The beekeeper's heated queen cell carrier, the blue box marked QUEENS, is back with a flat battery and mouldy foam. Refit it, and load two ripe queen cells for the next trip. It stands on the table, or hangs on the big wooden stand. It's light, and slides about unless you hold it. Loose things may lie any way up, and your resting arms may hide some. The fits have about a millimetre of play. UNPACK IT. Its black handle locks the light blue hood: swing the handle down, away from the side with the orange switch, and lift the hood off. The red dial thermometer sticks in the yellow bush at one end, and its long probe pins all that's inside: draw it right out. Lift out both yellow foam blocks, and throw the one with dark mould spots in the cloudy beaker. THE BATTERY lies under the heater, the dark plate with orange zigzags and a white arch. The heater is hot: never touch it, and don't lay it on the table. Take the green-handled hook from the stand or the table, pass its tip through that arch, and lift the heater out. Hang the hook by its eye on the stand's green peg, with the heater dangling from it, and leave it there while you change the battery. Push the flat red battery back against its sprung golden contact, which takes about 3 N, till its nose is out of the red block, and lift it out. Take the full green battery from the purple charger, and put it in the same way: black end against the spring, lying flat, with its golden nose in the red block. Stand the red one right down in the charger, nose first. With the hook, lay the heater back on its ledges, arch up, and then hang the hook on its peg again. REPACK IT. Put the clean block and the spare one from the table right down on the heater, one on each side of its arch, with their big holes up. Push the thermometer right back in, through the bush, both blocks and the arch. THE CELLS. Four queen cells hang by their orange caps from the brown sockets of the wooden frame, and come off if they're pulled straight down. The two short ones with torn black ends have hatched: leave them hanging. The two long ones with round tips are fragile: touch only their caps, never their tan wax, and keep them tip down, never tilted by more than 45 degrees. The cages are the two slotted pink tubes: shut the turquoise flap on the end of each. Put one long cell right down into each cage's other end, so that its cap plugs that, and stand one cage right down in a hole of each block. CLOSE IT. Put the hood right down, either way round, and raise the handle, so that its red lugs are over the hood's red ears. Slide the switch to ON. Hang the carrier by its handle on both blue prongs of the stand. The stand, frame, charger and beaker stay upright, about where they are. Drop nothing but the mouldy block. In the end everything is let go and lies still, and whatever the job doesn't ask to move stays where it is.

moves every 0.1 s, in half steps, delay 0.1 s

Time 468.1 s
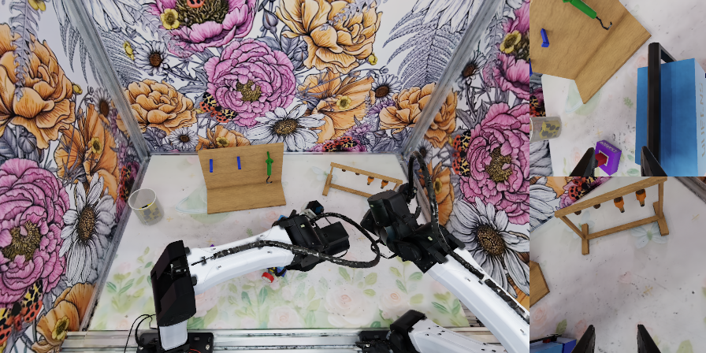C550 R575667351514568572586528456031 L509671343477565572571562467035

R495448511520500510500 L516522486502504519500
R495446511521502512500 L505522494502502519500
R495452511519502512500 L497520501503500517500
R497466510514502507500 L496520504501498516500
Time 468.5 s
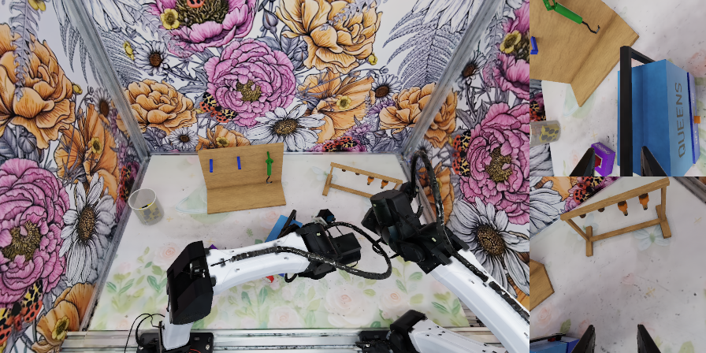C550 R575664351512566574585531458031 L514675341476564573567565465035

R498484508509502504500 L493518505502500514500
R499494506 L495518506503500513500
L495518506503500513500
L495522506501500516500
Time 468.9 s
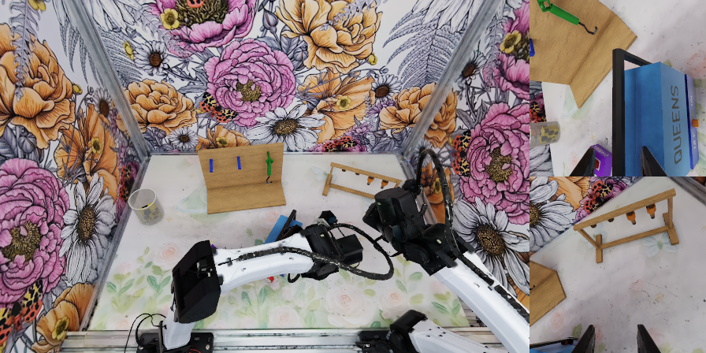C550 R574660352511563577584535460031 L516677342476563574567566465035

L491524505501500516500
R503504499 L490518502499502515500
R503504499 L488508501500502513500
R503504499 L485506499500502513500
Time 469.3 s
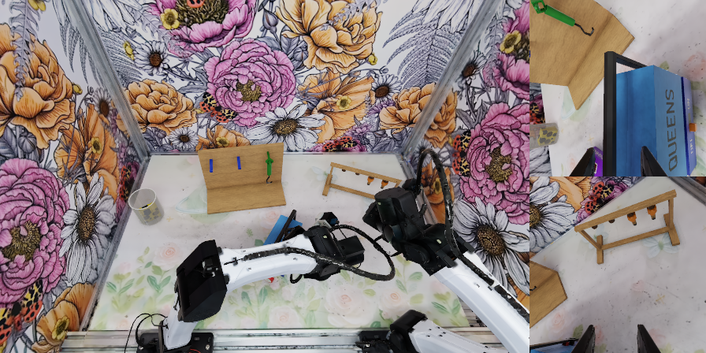C550 R574660352511562577584536460031 L517679343475563574566567465035

R503504499 L484506497500500513500
R501504498 L483506498500500513500
R501504498 L483508498500500513500
R501504498 L486508497498500513500
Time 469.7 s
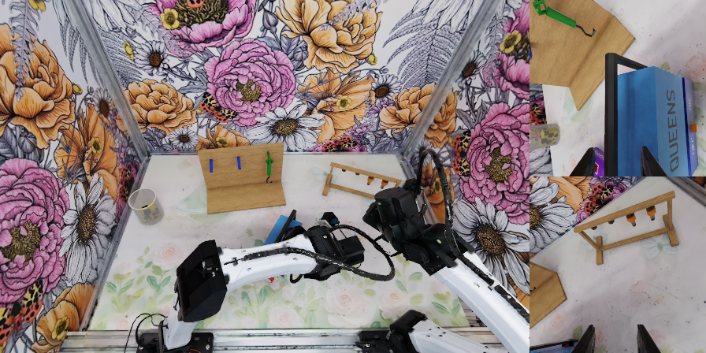C550 R575660352511562578584536459031 L517679343475562574565568465035

R500504500 L488508496497500510500
R500504500 L492506498499500506500
R501504498 L496502498
R501504498
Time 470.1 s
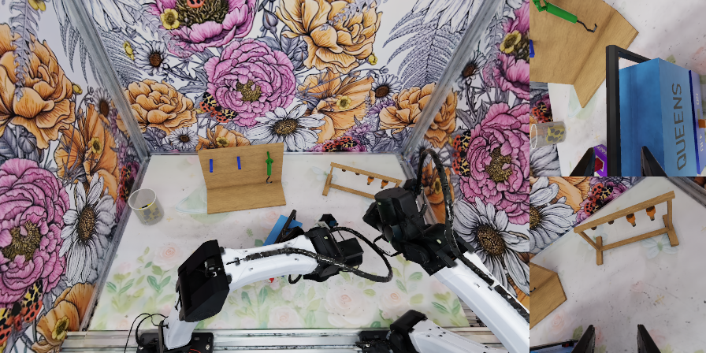C550 R575660352511562578584536459031 L515680343472561574562571465035

R501504498
hold
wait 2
L521478495497508492500
L539454488495516488500
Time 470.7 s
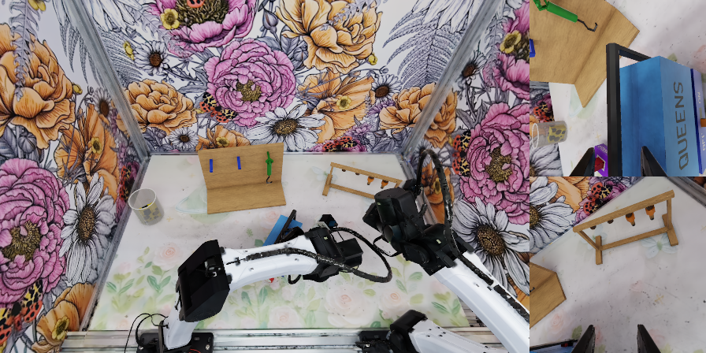C550 R575661352511562577584535459031 L515680342471561574561571465035

L514448485490526479500
L484450479485534472500
L448466474481540471500
L450468475481544462500
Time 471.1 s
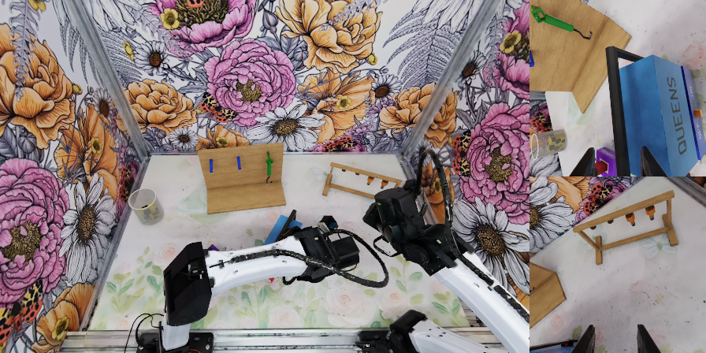C550 R575660352511562577584535459031 L513676340481565574559568455035

L470480485481548457492
L488490488481552457492
L506494487481556457484
L515492487482558455484
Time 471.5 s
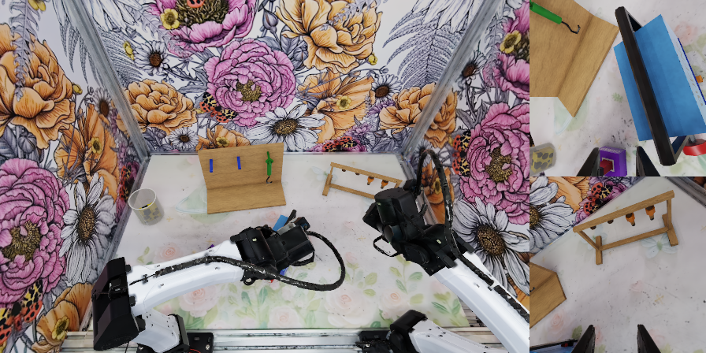C550 R575660352511562577584535459031 L500675337503573568558554439025

L523488489483560454486
L528484489485560453490
L531480491488562452493
L533478492488562452500
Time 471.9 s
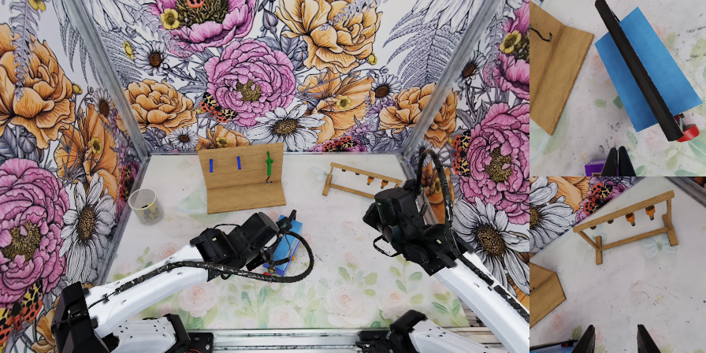C550 R575660352511562577584535459031 L495678337526578556552538423001

L537472498492562449500
L541466502494562448500
L542466510501564447500
L543466517506564447500
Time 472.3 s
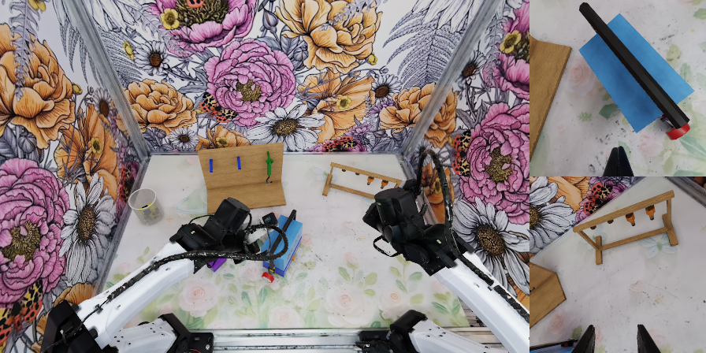C550 R575660352511562577584535459031 L492680339548577542542522412000

L540492527507562450500
L540512533508560453500
L536506522511550459500
L536508518514544462500
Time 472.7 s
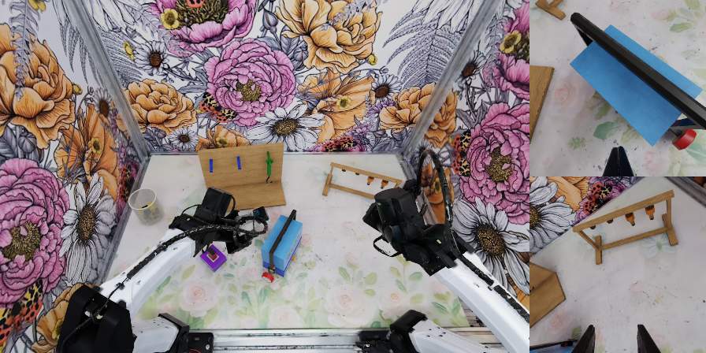C550 R575661352511562577584535459031 L493686345565571527528511405000

L533510519515538465500
L525528526510536467500
L522520520510528471500
L518522518507524472500
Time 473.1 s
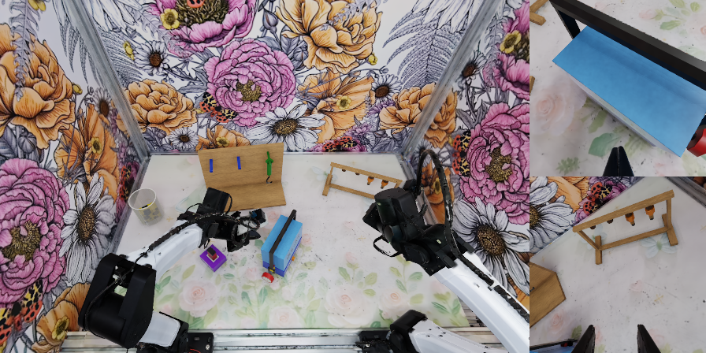C550 R575661352511562577584535459031 L494696349574566516517506402000

L517516515506520474500
L514524520503518477500
L512522517502514479500
L514506516503514479500
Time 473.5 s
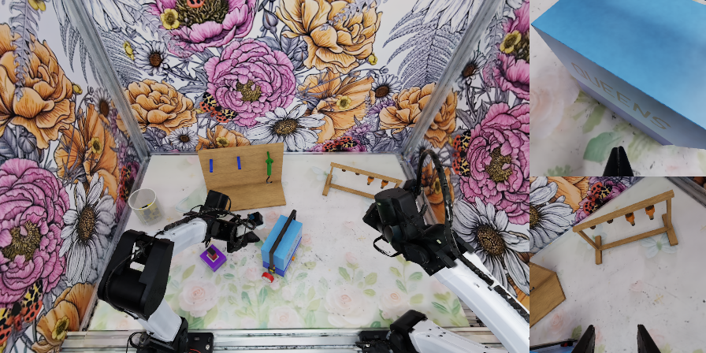C550 R575661352511562577584535459031 L493706351576564510513500401000

L523490511509514478500
L530484511509514478500
L533478510511514477500
L534478508511514478500
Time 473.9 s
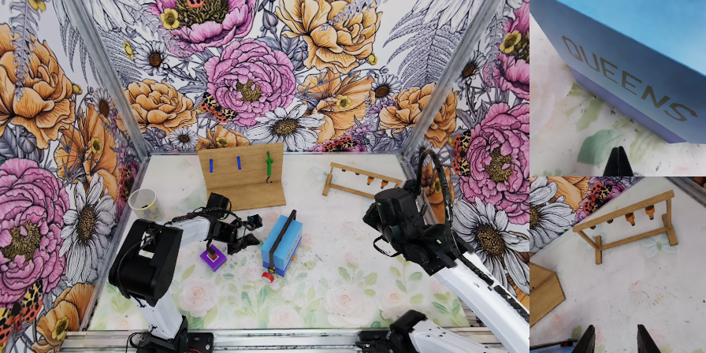C550 R575661352511562577584535459031 L493711351577563506511497401000

L534476508511512478500
L536476504511512478500
L536478504509514478500
L532478502506512478500
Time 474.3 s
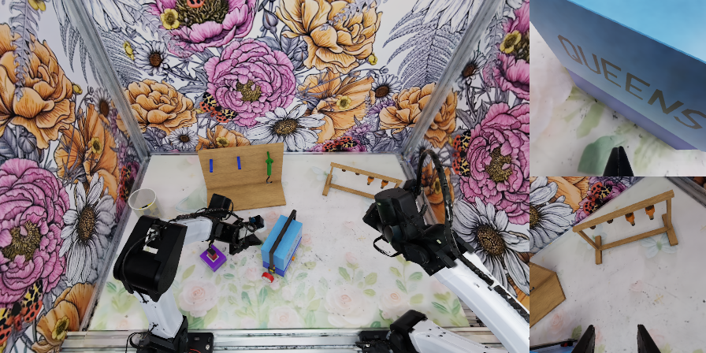C550 R575661352511562577584535459031 L495713352578562506509498400000

L527476500505510480500
L524468501507510481500
L523466503507510481500
L522466500507510481500
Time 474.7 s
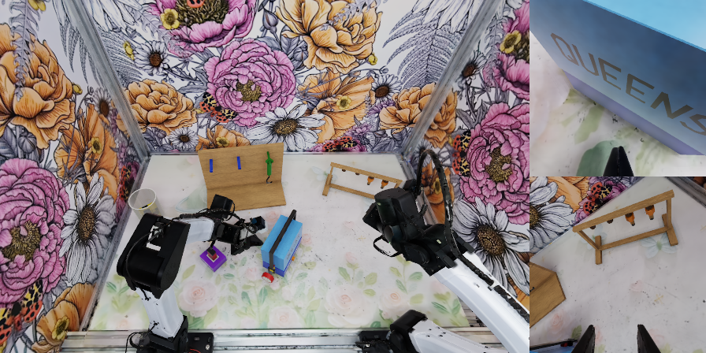C550 R575661352511562577584535459031 L496714352579562505508498400000

L522466500505508480500
L520468501506508483500
L515474501504506487500
L509482500503504490500
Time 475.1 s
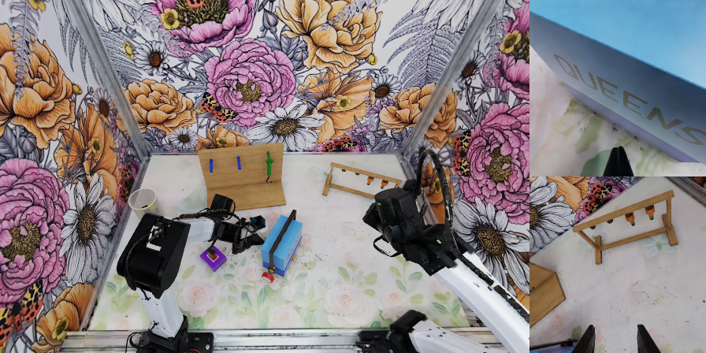C550 R575661352511562577584535459031 L498712352582558504505499400000

L506486501503502495500
L504492502
L501494503
L499496502
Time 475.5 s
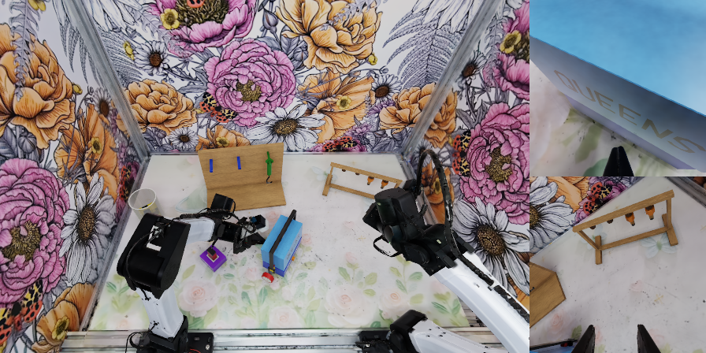C550 R575661352511562577584535459031 L499710352584555503504500400000

L499496502
hold
hold
hold
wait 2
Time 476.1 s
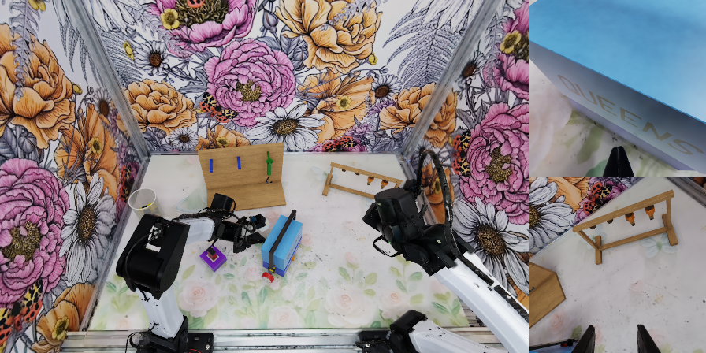C550 R575661352511562577584535459031 L499709352584554504504501400000

hold
L507502499
L513500500
L516500499
L513500502
L509500504
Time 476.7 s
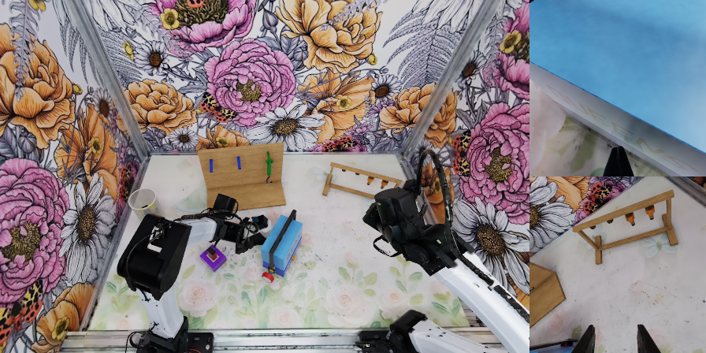C550 R575661352511562577584535459031 L501709351584554502503499400000

L507502504
L508502502
L507504499
L507506495
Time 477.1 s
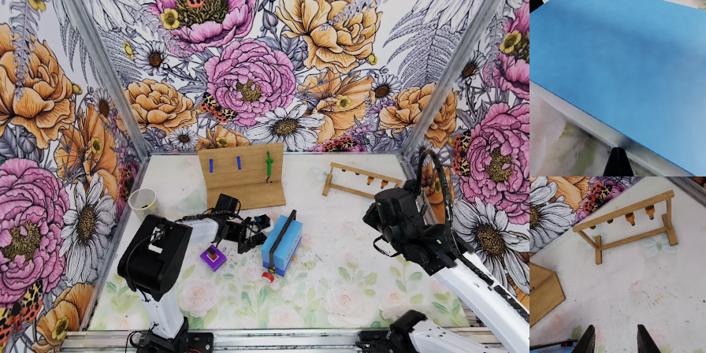C550 R575661352511562577584535459031 L503709351584554503504500400000

L505506494
L504506491
L504508491
L503508490
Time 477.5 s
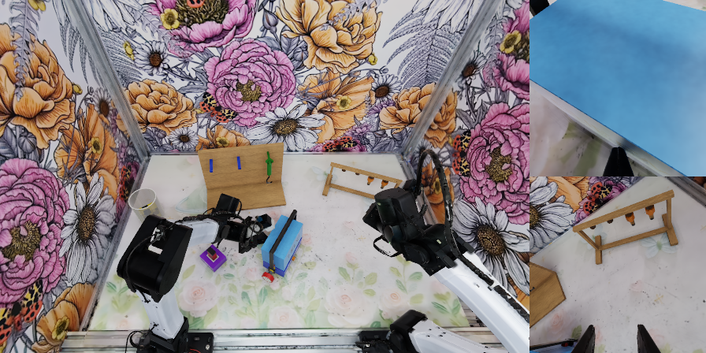C550 R575661352511562577584535459031 L503709352583555504505500400000

L503508490
L503508490
L503508490
L502506492
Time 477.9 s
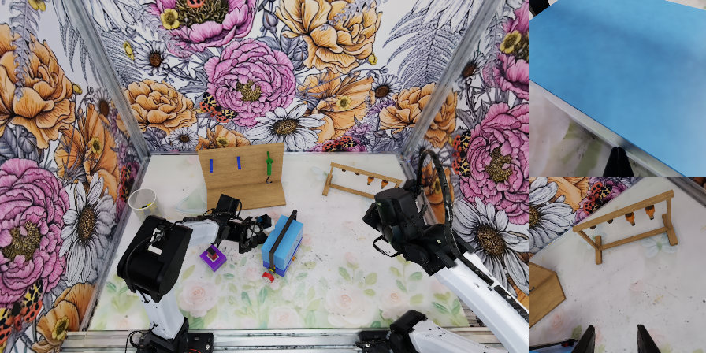C550 R575661352511562577584535459031 L503709352584555505505502400000

L500506491
L498504495
L496502500
L496502500
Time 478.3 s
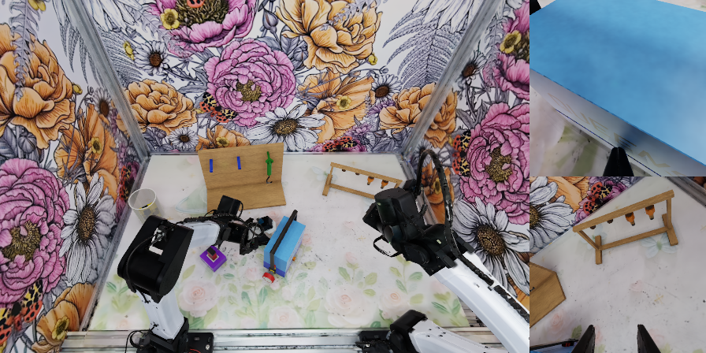C550 R575661352511562577584535459031 L504709351584555504504502400000

L496502500
L496502500
L496502498
L499502497
hold
L478506505494500504500
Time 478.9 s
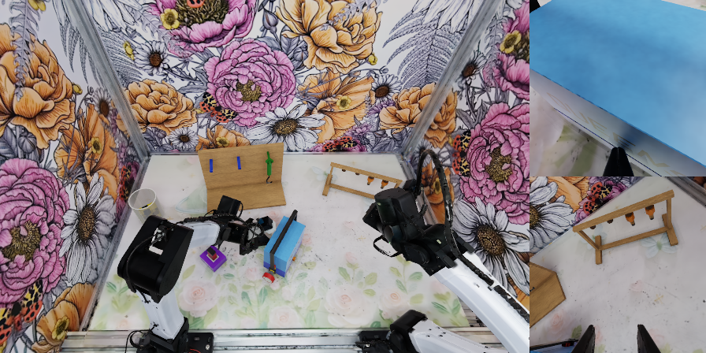C550 R575661352511562577584535459031 L504709350583555504504501400000

L455510509490498506500
L448492515488492510500
L454472520492488512500
L479428512499486515500
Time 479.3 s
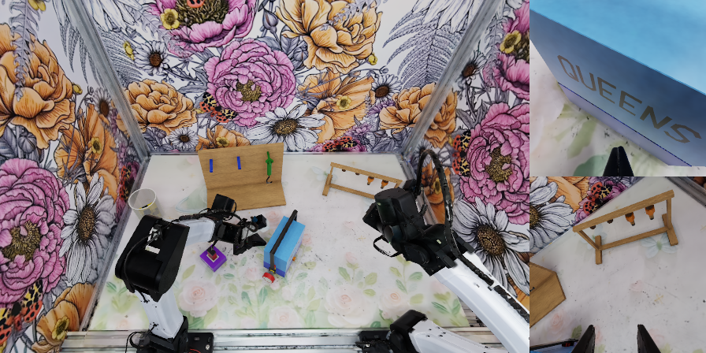C550 R575661352511562577584535459031 L498710351582558502507494400000

L490390506508484520500
L493364514514476525532
L492362521513468529532
L493370523514460531521
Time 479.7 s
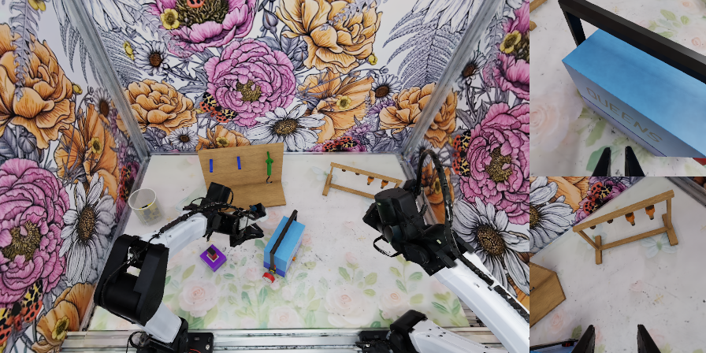C550 R575661352511562577584535459031 L497692351578562511514500401022

L493376523515452532500
L499396515518450531500
L504414511522446533500
L504452504519442534500
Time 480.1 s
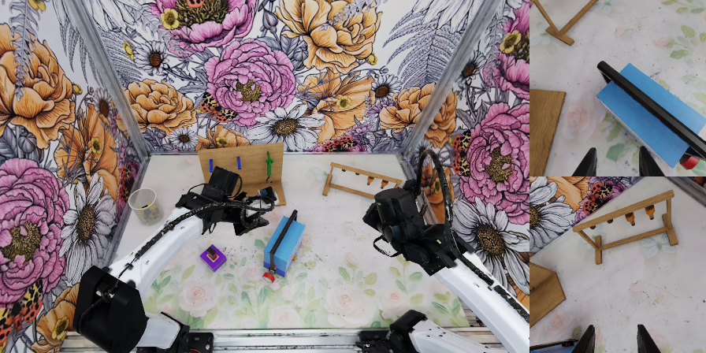C550 R575661352511562577584535459031 L500672351567569529529512405032

L503474504519440534500
L499486506521436535500
L496482509526434533500
L497474510529432532500
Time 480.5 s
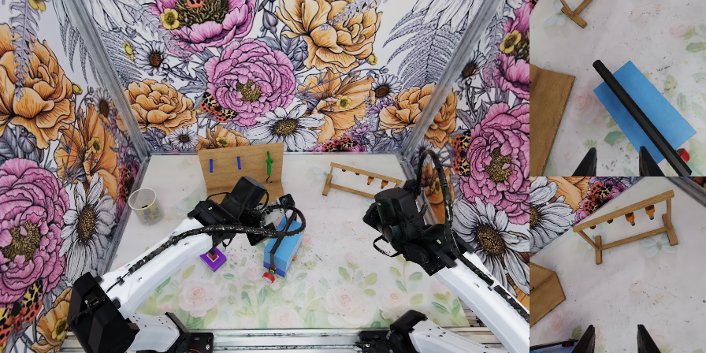C550 R575661352511562577584535459031 L504670345547577543542523412032

L497476510531432531500
L499480511529434532500
L499480506531436531500
L500478504532438529500
